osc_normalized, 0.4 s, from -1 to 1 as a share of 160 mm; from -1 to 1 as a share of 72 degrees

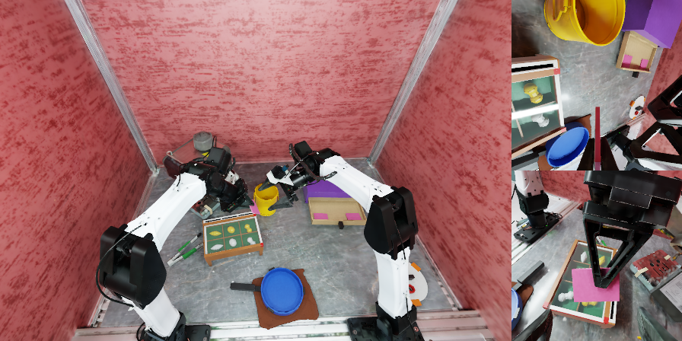R 340 18 228, -26 87 -42, 92 36 18, 69. L 331 75 212, 12 -62 -77, 17 -75 64, 3. Camera -99 62 803, 70 -1 -71, -4 -100 -2

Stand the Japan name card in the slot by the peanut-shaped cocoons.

[-0.001, 0.000, 0.000, 0.000, 0.000, 0.000, -0.47, 0.000, 0.000, 0.000, 0.000, 0.000, 0.000, 1.00]
